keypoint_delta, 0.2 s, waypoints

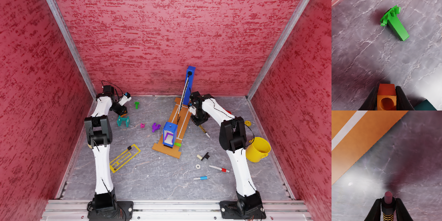R 224 859 603, 11 99 10, 87 -14 48, 19. L -274 860 704, 30 88 37, 77 0 -63, 24. Camera 893, 1 77 64, 100 -1 0

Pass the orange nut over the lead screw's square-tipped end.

R500472480494497499463507477 L531448488481499516518499486
